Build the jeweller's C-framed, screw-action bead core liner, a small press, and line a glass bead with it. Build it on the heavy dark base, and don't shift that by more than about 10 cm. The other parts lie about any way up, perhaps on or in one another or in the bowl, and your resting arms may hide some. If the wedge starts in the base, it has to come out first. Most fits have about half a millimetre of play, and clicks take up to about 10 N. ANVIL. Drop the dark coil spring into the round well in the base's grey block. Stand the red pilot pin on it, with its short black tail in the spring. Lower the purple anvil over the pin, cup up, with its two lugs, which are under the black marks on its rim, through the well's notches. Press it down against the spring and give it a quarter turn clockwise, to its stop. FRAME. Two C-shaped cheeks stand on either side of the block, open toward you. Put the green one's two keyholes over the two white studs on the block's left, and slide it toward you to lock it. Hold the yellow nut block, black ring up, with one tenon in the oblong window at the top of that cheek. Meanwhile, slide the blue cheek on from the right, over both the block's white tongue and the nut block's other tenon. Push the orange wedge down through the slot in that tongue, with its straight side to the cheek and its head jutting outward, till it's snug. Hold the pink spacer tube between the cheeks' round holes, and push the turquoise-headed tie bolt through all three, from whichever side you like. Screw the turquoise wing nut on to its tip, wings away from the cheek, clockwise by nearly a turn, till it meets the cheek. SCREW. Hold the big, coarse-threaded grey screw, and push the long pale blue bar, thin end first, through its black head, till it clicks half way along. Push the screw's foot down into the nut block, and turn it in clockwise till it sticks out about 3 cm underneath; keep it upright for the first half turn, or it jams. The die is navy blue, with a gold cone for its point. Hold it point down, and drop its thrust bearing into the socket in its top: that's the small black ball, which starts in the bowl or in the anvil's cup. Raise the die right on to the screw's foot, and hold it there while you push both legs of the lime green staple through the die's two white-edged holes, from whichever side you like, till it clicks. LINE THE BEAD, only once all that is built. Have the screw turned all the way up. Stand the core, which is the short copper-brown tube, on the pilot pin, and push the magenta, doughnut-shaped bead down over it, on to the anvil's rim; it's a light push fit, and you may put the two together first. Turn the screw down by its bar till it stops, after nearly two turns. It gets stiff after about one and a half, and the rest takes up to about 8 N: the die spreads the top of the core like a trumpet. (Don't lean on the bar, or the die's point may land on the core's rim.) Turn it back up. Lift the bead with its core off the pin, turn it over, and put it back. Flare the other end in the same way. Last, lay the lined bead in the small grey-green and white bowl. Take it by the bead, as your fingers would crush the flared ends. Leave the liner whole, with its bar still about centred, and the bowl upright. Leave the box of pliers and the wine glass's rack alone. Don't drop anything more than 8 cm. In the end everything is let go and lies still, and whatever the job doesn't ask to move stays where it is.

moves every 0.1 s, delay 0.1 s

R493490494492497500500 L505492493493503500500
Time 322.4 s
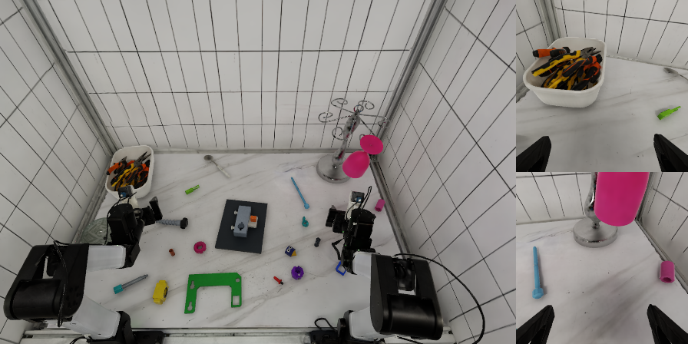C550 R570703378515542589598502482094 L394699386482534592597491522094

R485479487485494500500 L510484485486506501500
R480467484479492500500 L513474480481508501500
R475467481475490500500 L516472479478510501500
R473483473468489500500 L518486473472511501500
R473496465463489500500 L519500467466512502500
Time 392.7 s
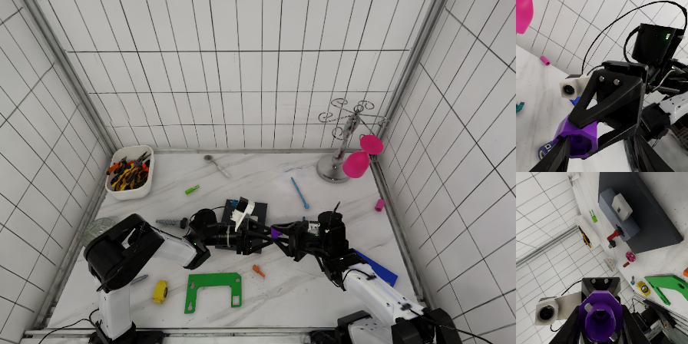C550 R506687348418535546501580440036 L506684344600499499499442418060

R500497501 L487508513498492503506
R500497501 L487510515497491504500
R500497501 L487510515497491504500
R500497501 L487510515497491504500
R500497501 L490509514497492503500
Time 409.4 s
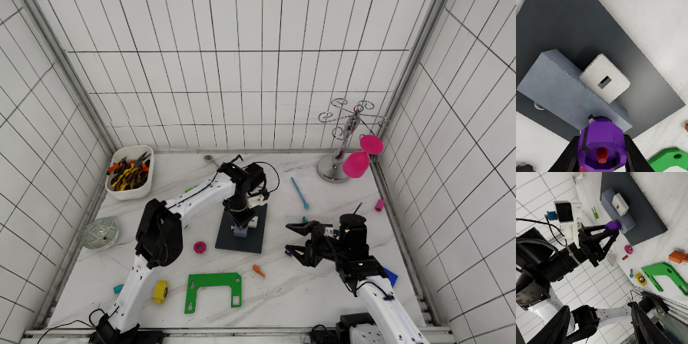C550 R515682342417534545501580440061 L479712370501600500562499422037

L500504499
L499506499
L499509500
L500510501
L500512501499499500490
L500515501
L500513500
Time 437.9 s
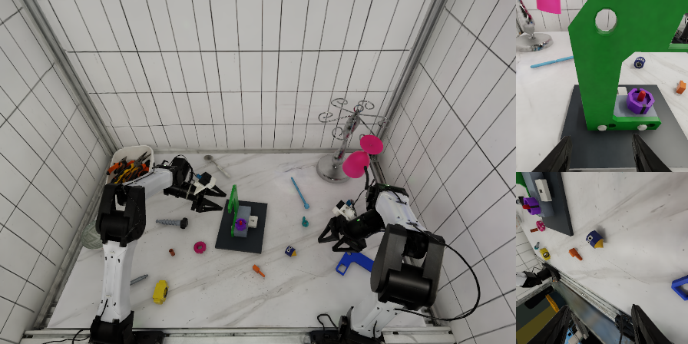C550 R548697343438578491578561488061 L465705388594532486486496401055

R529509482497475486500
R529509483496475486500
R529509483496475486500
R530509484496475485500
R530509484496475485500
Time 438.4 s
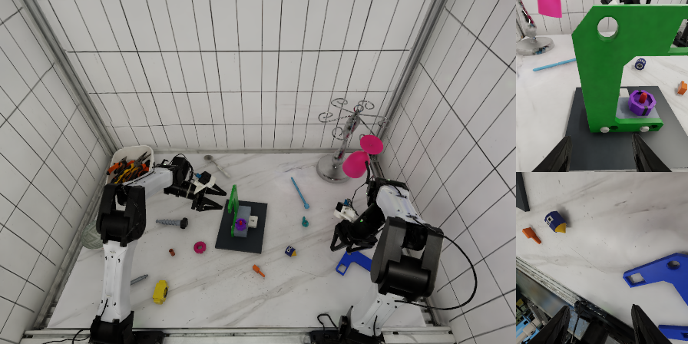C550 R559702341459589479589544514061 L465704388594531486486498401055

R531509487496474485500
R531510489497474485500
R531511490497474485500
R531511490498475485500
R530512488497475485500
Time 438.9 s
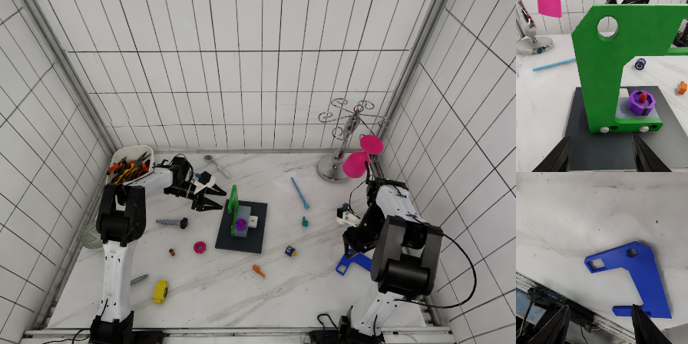C550 R571706340486595474588524541061 L465704388594531486486497401055

R530512487497475485500
R529509489498476485500
R526506491499478487500
R522503493499481488500
R515500494498486492500
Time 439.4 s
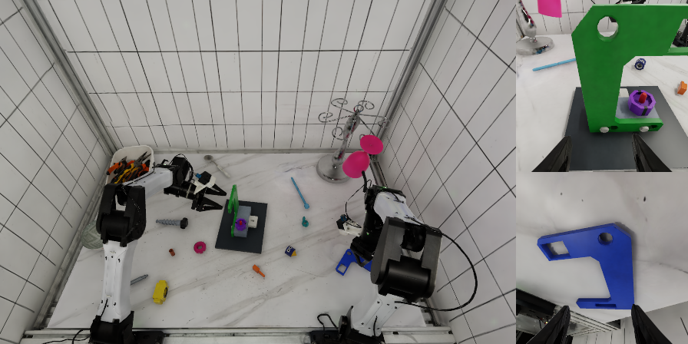C550 R581712339510596475577509563061 L465704388594531486486497401055

R512500493497489493500
R510499492497490494500
R509500490497491495500
R509499490497491495500
R508500491497491495500
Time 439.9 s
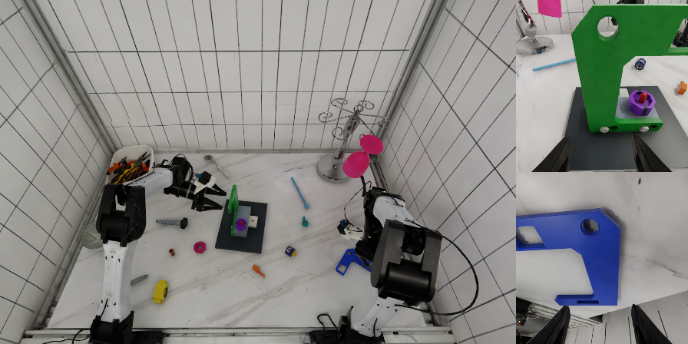C550 R586713339521595478569501573061 L465704388594531486486497401055

R508500491497491495500
R506499491497493496500
R503498491497495498500
R501497491496497499500
R500497490496499499500
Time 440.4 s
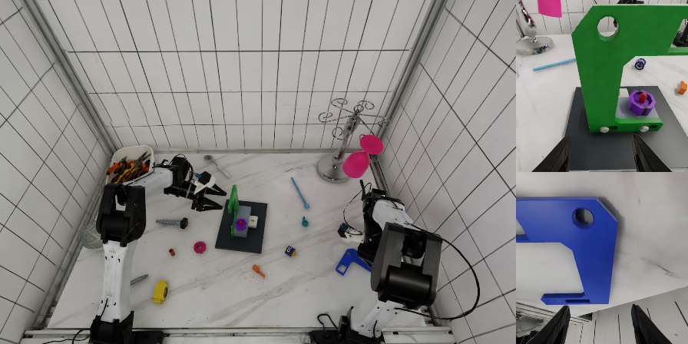C550 R588714340527594482562497578061 L465704388594531486486497401055

R500497490496499500500
R499498489496500500500
R499498490496500500500
R498498490496500500500
R499499493497500500500
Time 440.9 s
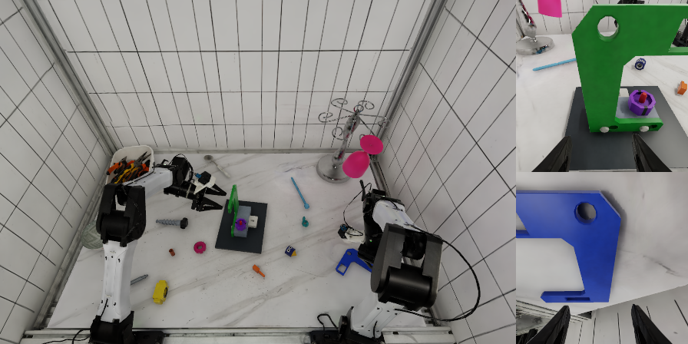C550 R588713339528594481562497579061 L465704388594531486486497401055

R499499496
R499500498
hold
hold
hold
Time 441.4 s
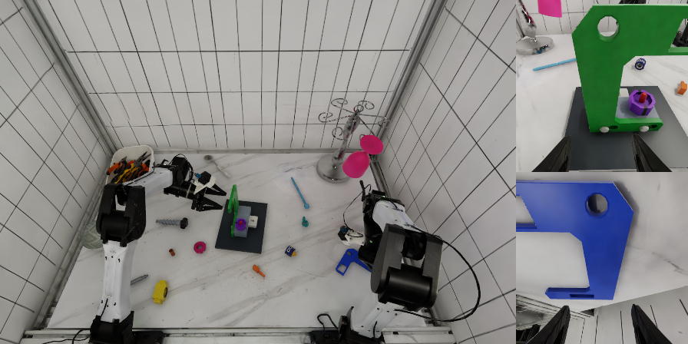C550 R588713337528594479562499579061 L465704388594531486486497401055

hold
R503508499
R505515498
R507519498
R507514502
R507514505
R506514505
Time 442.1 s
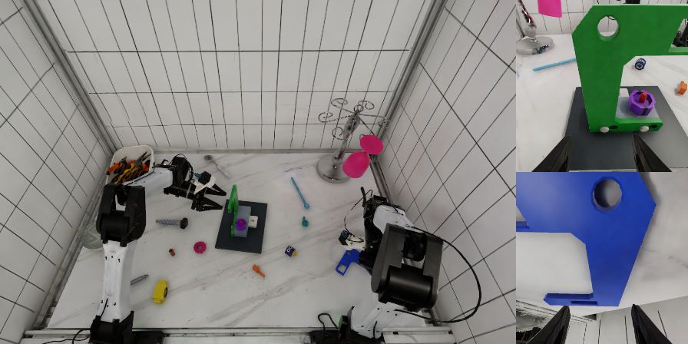C550 R589717335528593478562500578061 L465704388594531486486497401055

R506515503
R506516502
R506515502
R505515502
R505514502
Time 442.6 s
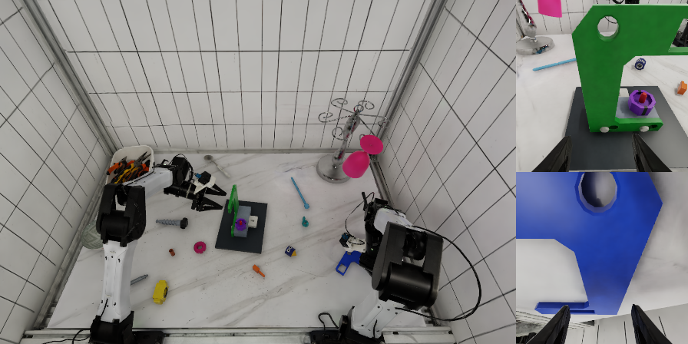C550 R590720334528594479562499578061 L465704388594531486486497401055

R504512502
R503509503
R503507503
R502507502
R502507502
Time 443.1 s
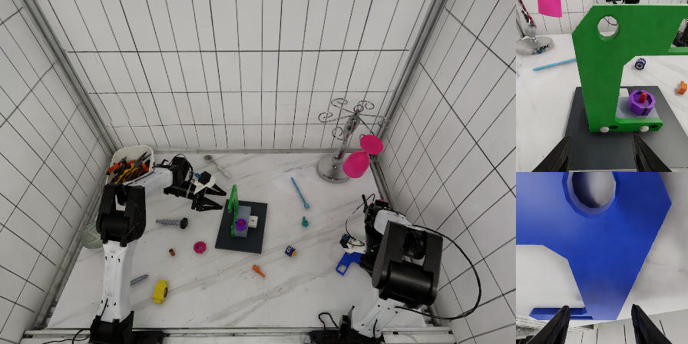C550 R591722334529594480562498578061 L465704388594531486486497401055

R502506502
R502505501
R501503501
hold
hold
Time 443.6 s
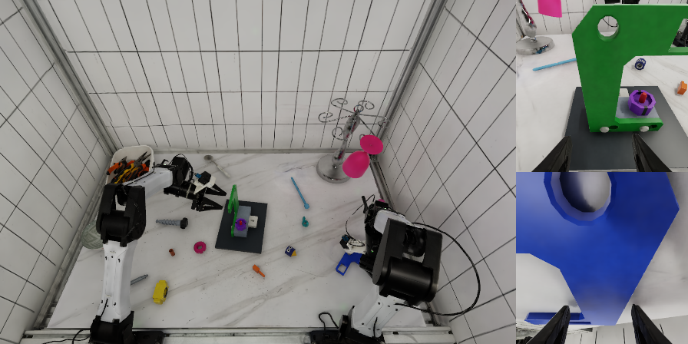C550 R591723335528594479562499579061 L465704388594531486486497401055

hold
R500500500500501499460
R500500500500501499460
R500500500500501500460
R500500500500501500463
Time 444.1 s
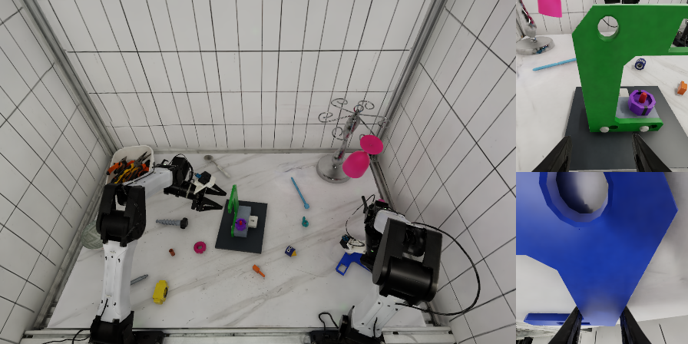C550 R592723335529594479562499579037 L465704388594531486486497401055

R499500500500500500463
R500500500500500500463
R500480500
R499460499
R500461500
R500468501
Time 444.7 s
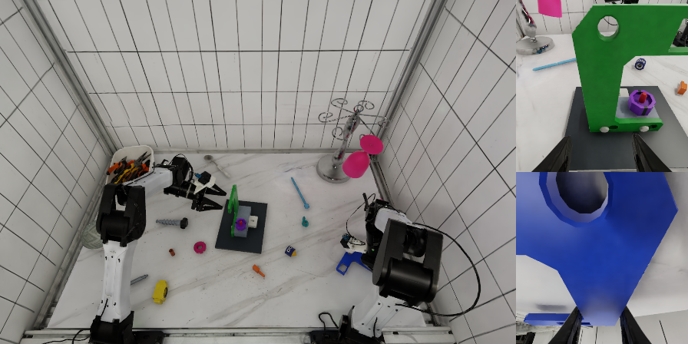C550 R592719335528593478562500579037 L465704388594531486486497401055

R499483497
R498490496
R499491499
R500491501
R501491502
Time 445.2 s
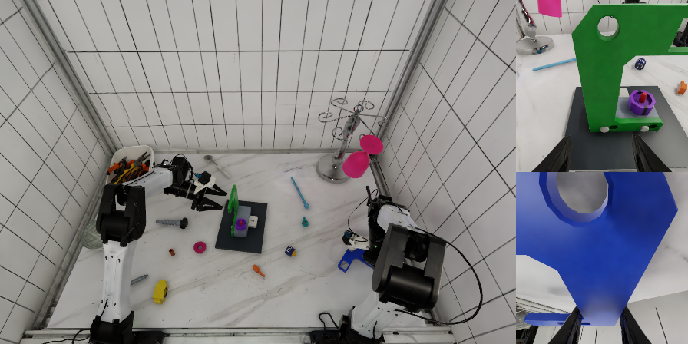C550 R591715334528593477562501579037 L465704388594531486486497401055

R501493503
R501496503
R500499501
hold
hold
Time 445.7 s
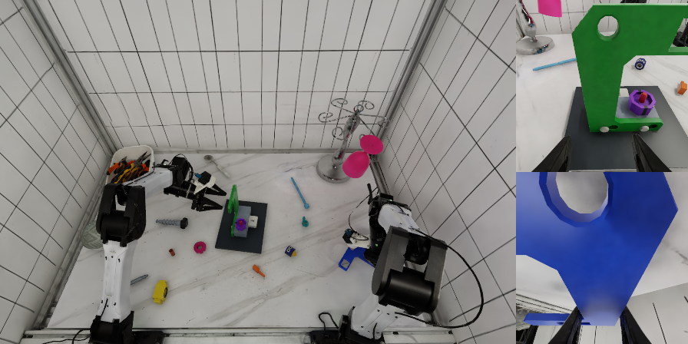C550 R592713335528593479562499579037 L465704388594531486486497401055

R487497508503499506490 L495501490497495504500
R474493516505497513490 L489502481494489508500
R475493516506497513490 L489498482495489508500
R466493519507495517490 L488485489499487509500
R461493518507494520490 L488482493501485510500
R465495516506495518490 L489487490500488508500
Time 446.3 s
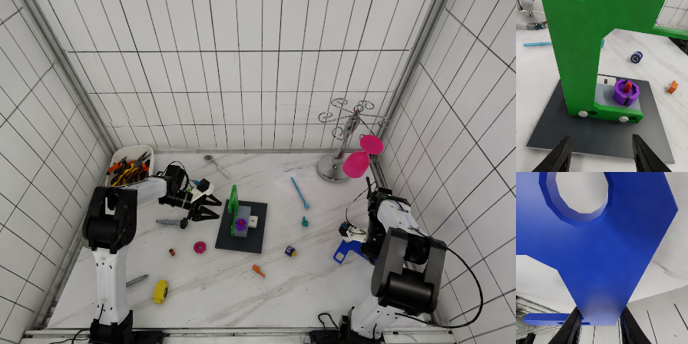C550 R586711340519597485560501580037 L461708380592539492498484401055

R462493519507494520490 L488490489498486509500
R459492520507493521490 L486492488497485510500
R464493517506494518490 L488494487497487509500
R461493519507493520490 L487491487498486510500
R458494520507493522490 L486492486498485511500
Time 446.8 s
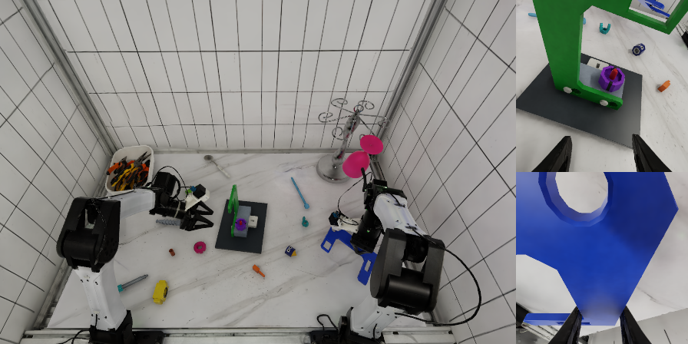C550 R575707347501600494555504583037 L456707372586550502516475404055

R463495517506494520490 L488494487498487509500
R460494520507493521490 L486493486497486510500
R457495521507493523490 L485495485496485511500
R462496519506493520490 L487496485497487510500
R459496521506493522490 L487495483496486510500
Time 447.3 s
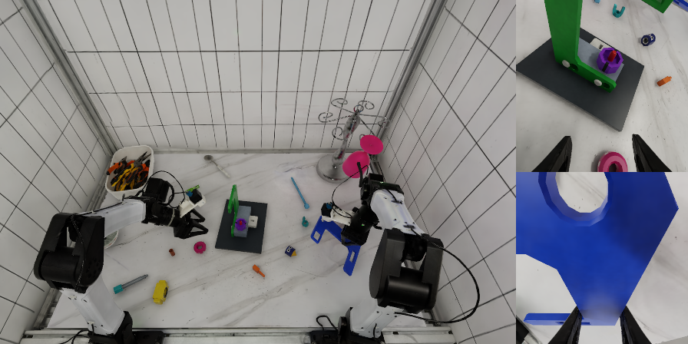C550 R564704353482598502549507587037 L451707365578562511535471411055

R456494523507493524490 L485497480494485511500
R462496521507493520490 L487499481495488510500
R459494524508493522490 L486498479494486511500
R457492526509493524490 L485499476493485512500
R463493524508494521490 L488500478494488510500
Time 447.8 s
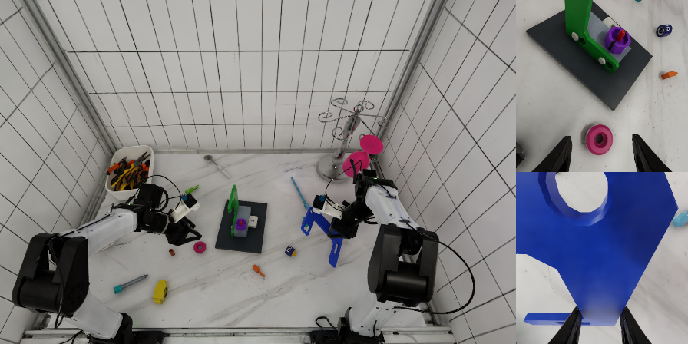C550 R553702359462592506541511590037 L445706358567572517554469421055

R459492525510493522490 L486500477494487511500
R456490527510493524490 L484502476493485512500
R462491524509494521490 L487502477494488510500
R459490526510493523490 L485501476493486511500
R457489527511493525490 L483502475492484512500
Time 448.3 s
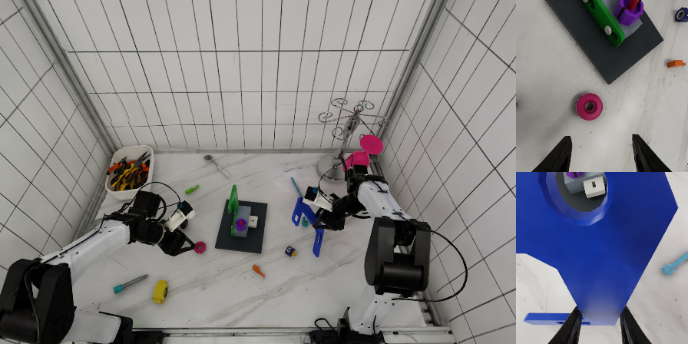C550 R541699366445583511533510594037 L440706350554582519569470434055

R462491524509494522490 L486503477493487510500
R459491526510494524490 L484502475493486511500
R457490528510494525490 L482503473492484513500
R463491524509495522490 L485504477494487511500
R461494525509494524490 L482504475493486511500
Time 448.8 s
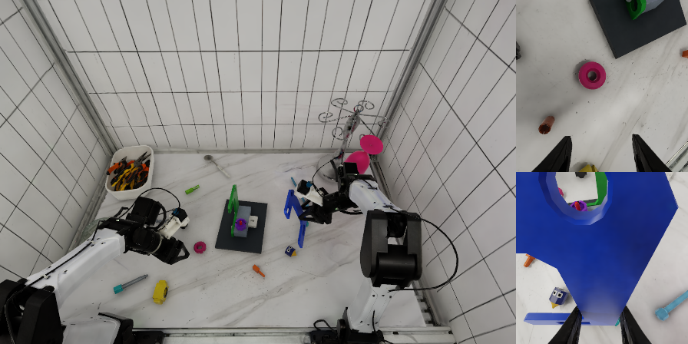C550 R529698373428569513525508596037 L435706341540590518582474450055

R459496527510494526490 L480506473492484513500
R464497522509494523490 L484505476493487511500
R462503521509493523490 L483505475493487511500
R462507521509493524490 L481506475493485512500
R465510517508493523490 L483506476494487511500
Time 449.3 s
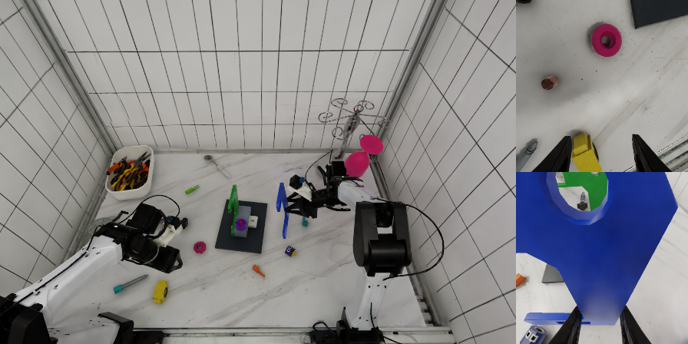C550 R518699381416552515519503598037 L430707333526596513592480466055

R475508509505495518490 L482507475494486512500
R485500504504496513490 L481509475494486512500
R490494502504496510490 L481510476494486512500
R491496499502496508490 L483510479495488510500
R492498497501496507490 L485509483496490509500
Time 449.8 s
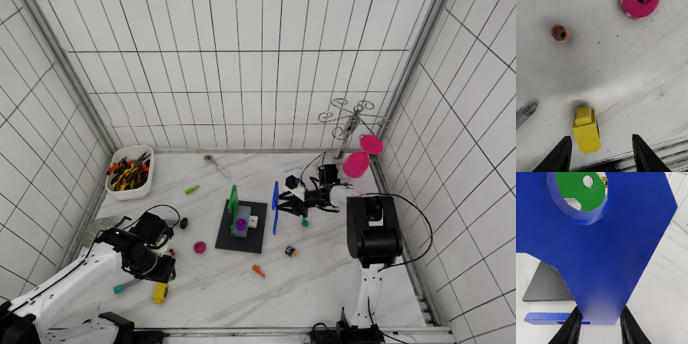C550 R512702385410541516517501598037 L425710324513599506598489483055

R492499497501496507490 L487508486497492508500
R493500497501496506490 L489506488498493507500
R495502496500497504490 L490506489499494506500
R497502496499498503490 L491507489499495506500
R499501497 L491507489499496506500
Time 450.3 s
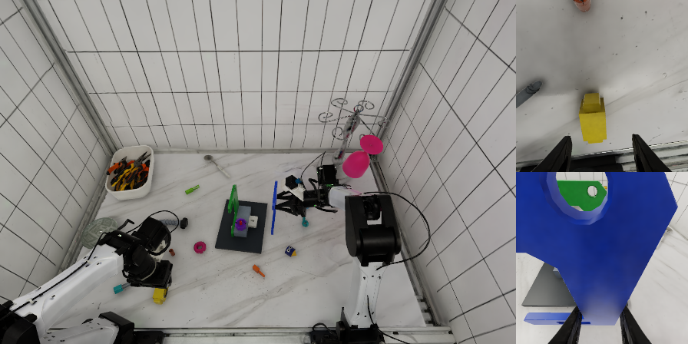C550 R510701385408536513514500599037 L422712320506600501600494493055

L491505491500496506500
L492504494500498505500
L493503495501499504500
R501502500 L494502496501500503500
R501502500 L494502496501500503500
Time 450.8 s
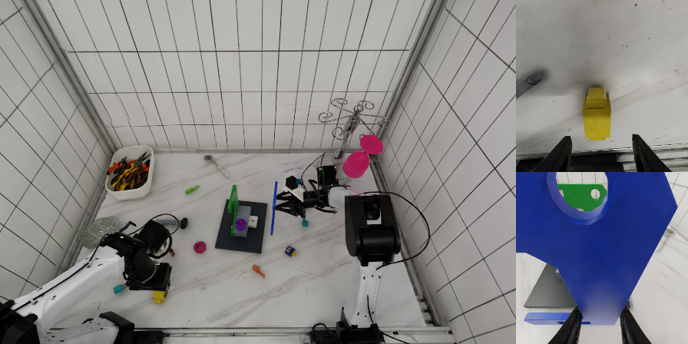C550 R510701384407535512513501599037 L421713318503600499600497497055

L495502496501500503500
L495502497502500503500
L496502498
L497501499
hold
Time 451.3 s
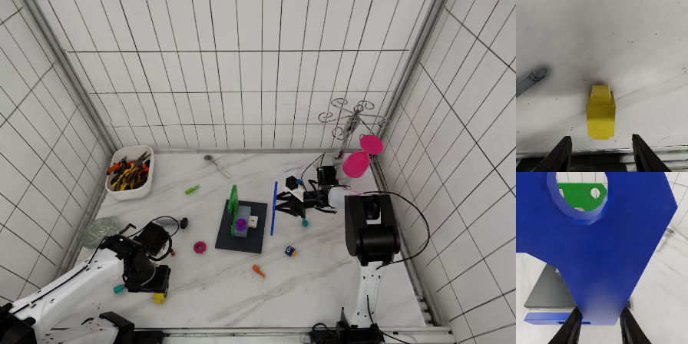C550 R510702384407535512513501599037 L420714317501600500600500497055

hold
hold
hold
L501507501
L501515501499501499500
